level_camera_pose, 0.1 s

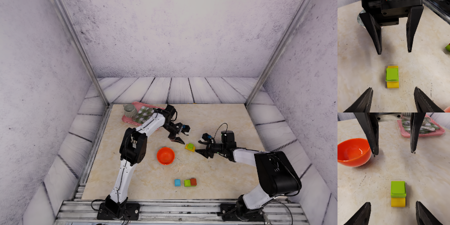R 181 812 418, -81 47 35, 40 2 91, 59. L 92 782 458, 73 63 -28, -42 9 -90, 56. Camera 895, 0 76 65, 100 0 0
R545703355419547535540502591059 L523696364573563472458509410056

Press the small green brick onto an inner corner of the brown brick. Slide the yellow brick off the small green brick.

R544707358420547537542499591060 L524704370574559468458503409056
